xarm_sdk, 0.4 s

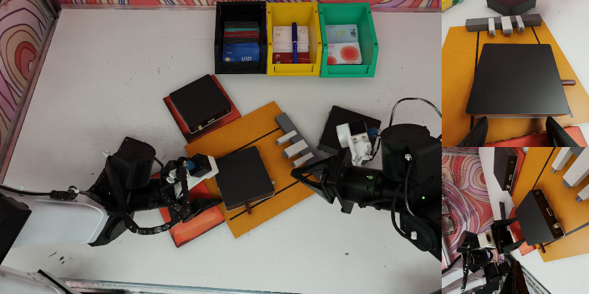R 231 -97 127, 37 79 -49, -22 -43 -87, 0. L 237 64 29, 29 -79 -54, -93 -36 2, 61. Camera 18 3 696, 42 6 -91, 2 -100 -5
right.set_servo_cartesian([230.5, -97.3, 127.2, -119.2, 1.0, -25.4])
right.set_gripper_position(0)
left.set_servo_cartesian([236.6, 64.4, 28.9, 178.4, -57.3, -67.8])
left.set_gripper_position(571)

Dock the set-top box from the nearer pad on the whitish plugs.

right.set_servo_cartesian([230.6, -97.3, 127.3, -119.1, 1.0, -25.4])
left.set_servo_cartesian([233.2, 53.1, 28.3, 178.8, -57.4, -64.4])
left.set_gripper_position(578)
